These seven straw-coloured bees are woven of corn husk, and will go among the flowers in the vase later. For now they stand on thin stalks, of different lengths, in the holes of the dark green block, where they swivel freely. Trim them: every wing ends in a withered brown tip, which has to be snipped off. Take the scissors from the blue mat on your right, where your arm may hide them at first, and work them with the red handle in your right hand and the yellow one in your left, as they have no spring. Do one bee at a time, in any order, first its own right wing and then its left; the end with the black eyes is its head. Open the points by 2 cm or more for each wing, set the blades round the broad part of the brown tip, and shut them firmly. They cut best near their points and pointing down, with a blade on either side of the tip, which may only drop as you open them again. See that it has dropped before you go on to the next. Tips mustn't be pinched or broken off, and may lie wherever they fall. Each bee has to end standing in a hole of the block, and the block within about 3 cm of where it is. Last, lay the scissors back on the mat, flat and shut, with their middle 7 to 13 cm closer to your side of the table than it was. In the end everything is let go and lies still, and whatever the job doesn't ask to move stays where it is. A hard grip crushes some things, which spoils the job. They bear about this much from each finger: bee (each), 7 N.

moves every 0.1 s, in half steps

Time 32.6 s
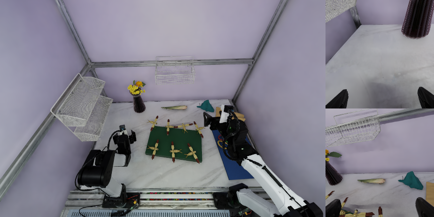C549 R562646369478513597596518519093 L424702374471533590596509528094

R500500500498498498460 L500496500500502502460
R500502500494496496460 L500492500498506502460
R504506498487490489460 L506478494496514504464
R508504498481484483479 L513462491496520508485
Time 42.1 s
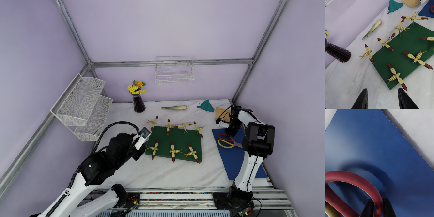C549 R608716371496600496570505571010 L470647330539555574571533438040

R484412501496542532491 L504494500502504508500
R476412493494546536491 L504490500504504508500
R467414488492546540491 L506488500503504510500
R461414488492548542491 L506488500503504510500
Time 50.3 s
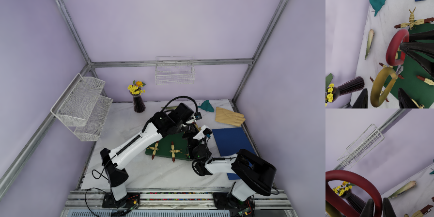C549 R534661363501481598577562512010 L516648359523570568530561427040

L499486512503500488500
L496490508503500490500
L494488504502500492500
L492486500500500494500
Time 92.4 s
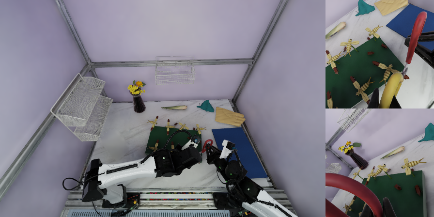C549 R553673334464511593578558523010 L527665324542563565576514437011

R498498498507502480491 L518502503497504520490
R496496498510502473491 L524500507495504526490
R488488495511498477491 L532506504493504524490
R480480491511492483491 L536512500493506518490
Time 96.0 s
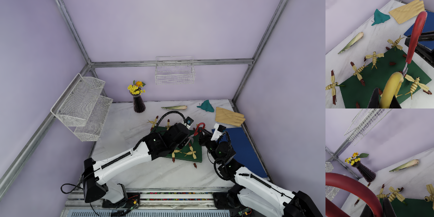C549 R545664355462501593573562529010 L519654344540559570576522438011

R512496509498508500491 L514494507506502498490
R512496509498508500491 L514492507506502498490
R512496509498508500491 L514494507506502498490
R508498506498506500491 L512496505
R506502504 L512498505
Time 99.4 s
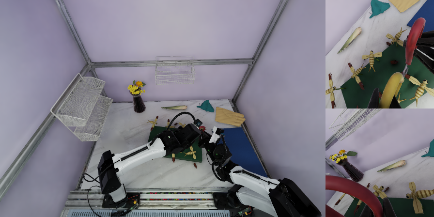C549 R548673358470504595582553523010 L526664348530566569571533438011

R438446470525468491491 L525524483488510499490
R438446470527468492491 L525524483488510499490
R457466480516476493491 L507514486492506496490
R479488489508486496491 L488504491497502490490
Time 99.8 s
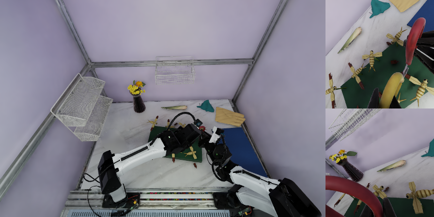C549 R548674358471504596582553523010 L526664348530566569571533438011

R488496493504490496491 L480500493499500488490
R494496496501488512491 L475500489503502476490
R500498498497490526491 L471498484506504466490
R496482496499488524491 L477480487504504472490
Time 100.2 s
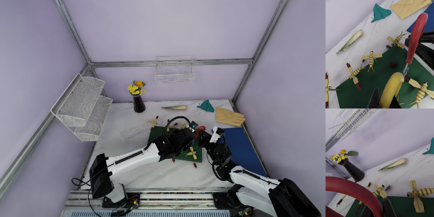C549 R549674358469505595578558523010 L523665347536558573576527440011

R494466494501490516491 L486462491499506484490
R482442493504498506491 L482440501496512494490
R466422494506504504491 L466422506496518496490
R442440499506508502491 L437438510496522498490
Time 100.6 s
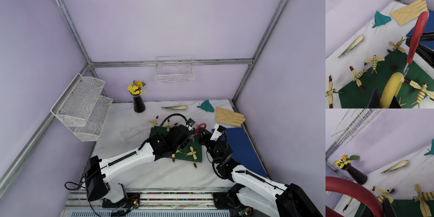C549 R547667359472504596577561520010 L520658348541556572574526438011

R430466498506510502491 L425466512494522498490
R438492498504508502491 L435490508492520498490
R448502497504508500491 L448500507492518496490
R460494496508506502491 L458494506496518494490
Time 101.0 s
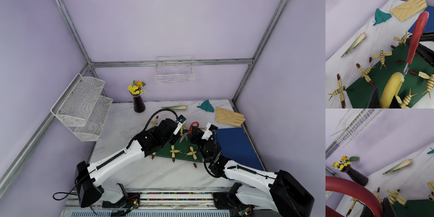C549 R538667360478506597578561514010 L510658351544559568570525433011

R462488496510506503491 L460488504498516492490
R468482496510504503491 L464484500500516492490
R472482496510502503491 L470482498500514492490
R476484495510502503491 L474484499498512492490
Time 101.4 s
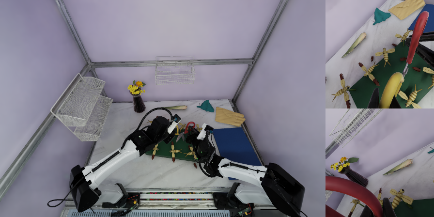C549 R533667360482505598578561512010 L506658353548558566567525430011

R478486495508500502491 L476488497498510492490
R478490495508500500491 L476490495496510492490
R476488495508500500491 L476488495496510492490
R476488493508498500491 L478488495496508494490
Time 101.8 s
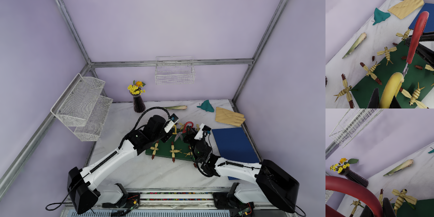C549 R531667361484504599578561510010 L503658354549558565565525428011

R482488493506496500491 L484488491496508492490
R486488491506496500491 L489488489496506492490
R488490491506494500491 L489490489496504492490
R488490491506494498491 L491490489496504494490
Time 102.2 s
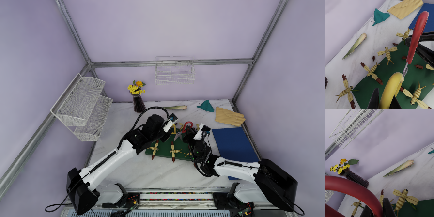C549 R530667361485504599578561510010 L502658354550558564564525427011

R488490491506494498491 L491490489496504494490
R488490491506494498491 L491490489496504494490
R490492493506494498491 L493492490496504494490
R492496494504496498491 L495496490496502496490
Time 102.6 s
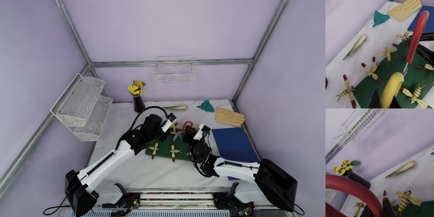C549 R530665360484501599577562512010 L501656354552556564564524427011

R494502496 L498500492
R496508498 L502504494
R498510498 L504506494
R500510498 L504506496
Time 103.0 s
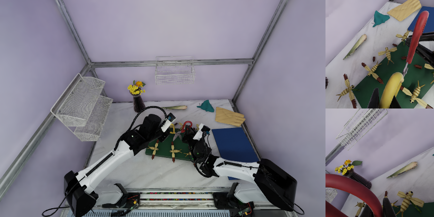C549 R529665360483500599578562513010 L501656354552557564564524427011

R500510498 L504506496
R500508500 L504504496
R502506500 L504502498
R502506500 L504502498
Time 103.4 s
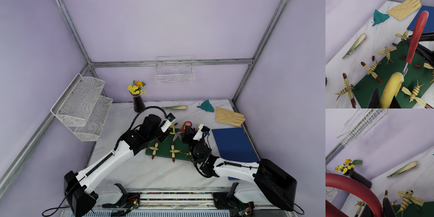C549 R529665360482500598578561514010 L500657353552557563564523427011

R502504500 L504502498
R502504500 L504500500
R502504500 L504500500
R502504502 L504500500
R502502500 L504500500
R502502502 L504500500
R502502502
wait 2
R494506502 L496502502
R486510501 L488506501
R472522500 L474518501
R466522500 L466518500
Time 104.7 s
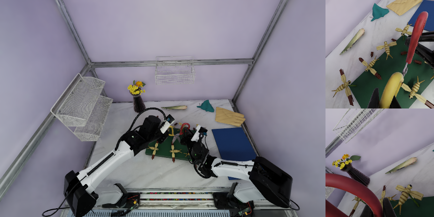C549 R526671359481504598580559513010 L498662353550561562564521427011

R468512502504502504491 L466508500506504496490
R480500503506502508491 L476498501510504495490
R492496506507504510491 L486492501510504495490
R496498504508504508491 L492492502510504495490
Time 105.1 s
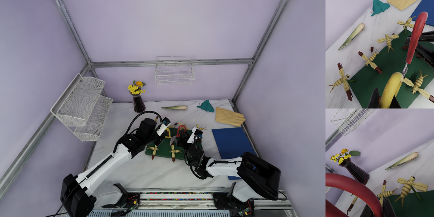C549 R522675359481504598580558513010 L494667353551561561565520427011

R498500504506504508491 L494494502510504497490
R502498502506504508491 L498494500508504496490
R504496500506504508491 L498490500508504496490
R504496500506504504491 L504492500508504500490
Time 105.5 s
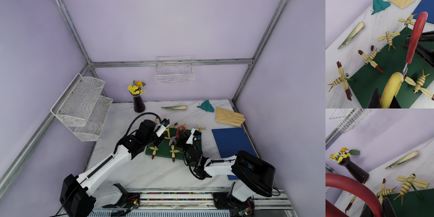C549 R521678359481504598580558514010 L494669353551560562565521427011

R502498500506504500491 L506492500508504504490
R502496500506504500491 L506490500506504504490
R502494500 L504490502506502502490
R504494500 L504490502
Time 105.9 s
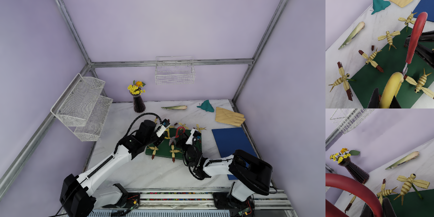C549 R521678359481502598580558514010 L493669353550560562564522427011

R504494500 L504490502
R504494500 L502490502
R504494500 L502490502
R504496500 L502490502
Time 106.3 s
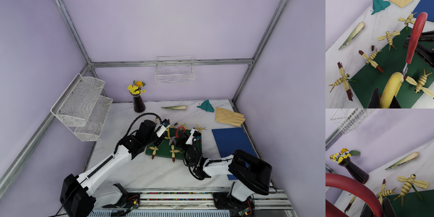C549 R521678359481502598581558514010 L494669353550560562564523426011

R504496500 L502490502
R504496500 L502492502
R502496500 L502492502
L500492502
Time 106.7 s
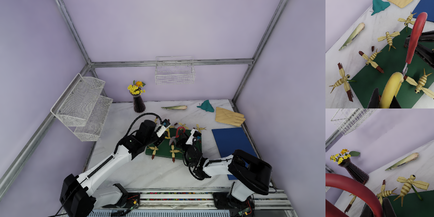C549 R521677359482501598581558514010 L494669353550560562563523426011

L500492502
L502492502
L500494502
L500494502
L500496500
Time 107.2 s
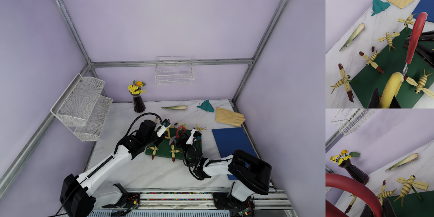C549 R521677359482501598580558514010 L494669353551560562563524426011

L500496500
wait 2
R494498502500498496491 L500494502500500504490
R490494501500498492491 L498490502500500506490
R486490499501498482491 L506488502497500516490
R484488499504498472491 L512490503497500522490
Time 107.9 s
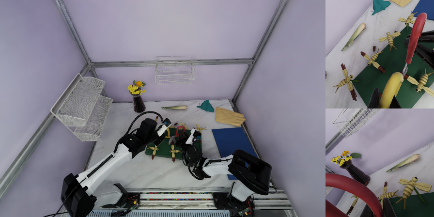C549 R520676359483500598581557514010 L494667354547562562562527426011

R472484492506492472491 L522502497493502522490
R459478486507486478491 L527512492491506516490
R449472481507480486491 L527520486491508510490
R439460478510476495491 L533522484490512503490
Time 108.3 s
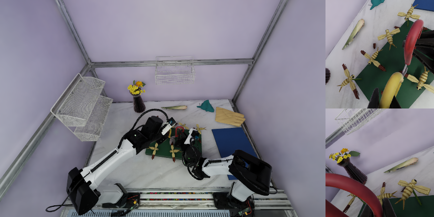C549 R520675359484500599585551514010 L496666354542567561558531425011

R441462481508474496491 L529524484490510501490
R441464481508474494491 L529526486490510499490
R441464481508474494491 L529528484490510499490
R441466481508474494491 L529528484490510499490
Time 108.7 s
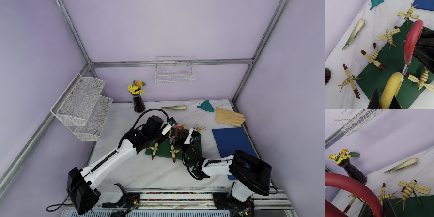C549 R520675359484500599585551514010 L497665354542567561558532425011

R464482492504482496491 L510520493494504494490
R488498501498492498491 L494512500499498488490
R498506506496496498491 L486508501501496486490
R506508506495496514491 L480508499503498474490
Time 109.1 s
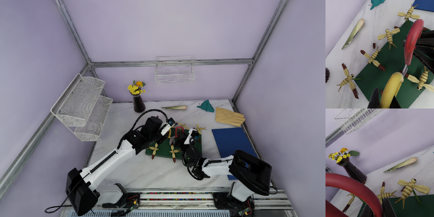C549 R519675359484501599585551514010 L496666353543566561559530425011

R514506507494496528491 L476506497506500462490
R510490505495496526491 L482488497506500468490
R508470502497496518491 L494468500503502480490
R505444486498492508491 L503442482503496490490
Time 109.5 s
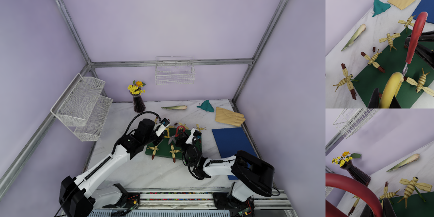C549 R521674359483501599579560513010 L493665353551559563563524426011

R500428472498486504491 L502426462502490492490
R495444452498482500491 L496442436500484494490
R488472435498480498491 L491470417498482498490
R483502439496482494491 L488502427496482500490
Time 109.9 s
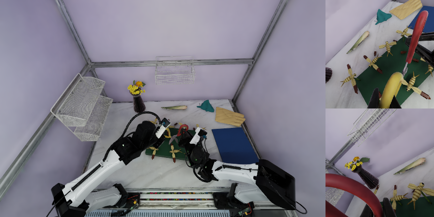C549 R522662352478498598575563518010 L494654344549555568568525431011

R487520441494482492491 L492518431492484502490
R489524445495484490491 L496522438492486500490
R491520447494484492491 L495520442494486500490
R490518461496488492491 L492518457496488498490
